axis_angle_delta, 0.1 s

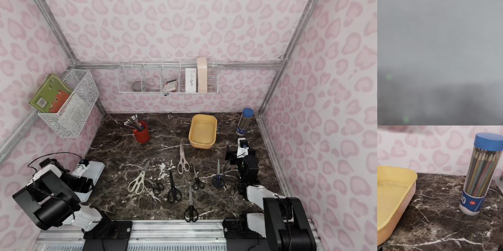R 348 -303 154, 98 1 -20, 1 -100 4, 89. L 185 479 48, 16 -4 -99, -14 -99 1, 82. Camera -113 -59 885, 64 1 -77, 0 -100 -1

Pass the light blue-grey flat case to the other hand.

right position: -1.7 4.3 -0.7; rotation: 0.02 0.58 0.82 15.2
left position: 0.5 -1.3 3.3; rotation: -0.09 -0.09 -0.99 2.9; gripper: 4.2
